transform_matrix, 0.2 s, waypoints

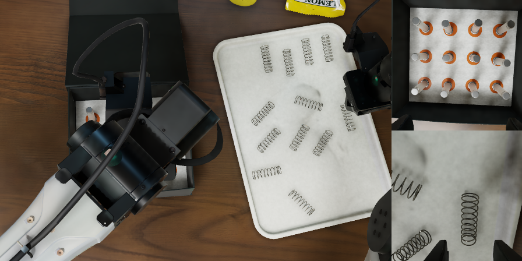R 416 -367 66, -2 0 -100, 23 -97 -1, 29. L 303 18 201, 35 4 -93, 9 -100 -1, 59. Camera 158 1 872, 24 -10 -96, 0 -99 11
right matrix: 0.972 0.234 -0.018 0.416 0.234 -0.972 0.003 -0.367 -0.017 -0.007 -1.000 0.066; gripper: 0.029
left matrix: 0.931 0.095 0.354 0.303 0.085 -0.995 0.043 0.018 0.356 -0.010 -0.934 0.201; gripper: 0.059

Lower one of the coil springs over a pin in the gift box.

right matrix: 0.975 0.221 -0.019 0.417 0.221 -0.975 0.004 -0.367 -0.018 -0.008 -1.000 0.045; gripper: 0.030
left matrix: 0.931 0.093 0.353 0.303 0.084 -0.996 0.041 0.018 0.356 -0.008 -0.935 0.201; gripper: 0.060
